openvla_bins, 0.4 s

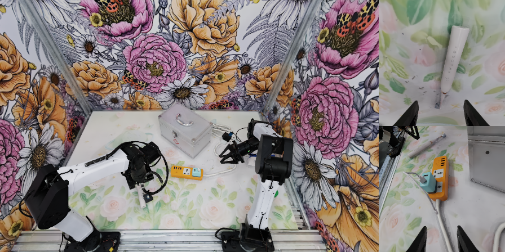R 157 154 873, -83 46 31, 5 -49 87, 39. L -214 249 815, -11 60 79, -87 33 -36, 57. Camera 868, 1 -65 -76

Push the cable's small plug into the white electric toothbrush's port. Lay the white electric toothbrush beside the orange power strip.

128 128 128 128 128 128 103 132 132 127 124 130 144 152
